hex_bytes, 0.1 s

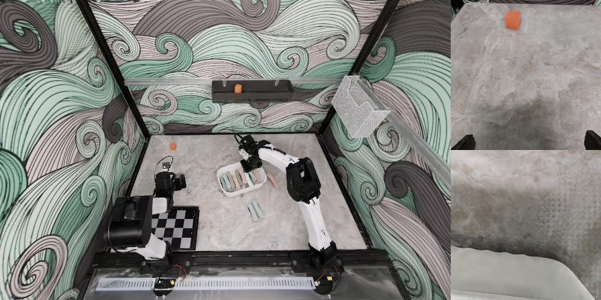R 119 847 574, -11 97 21, 90 1 44, 34. L -278 813 502, -10 52 85, 99 -1 12, 93. Camera 876, -1 76 64, 100 1 0

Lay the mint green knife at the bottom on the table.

80A7F87D8808806803FFF800800800800800800000
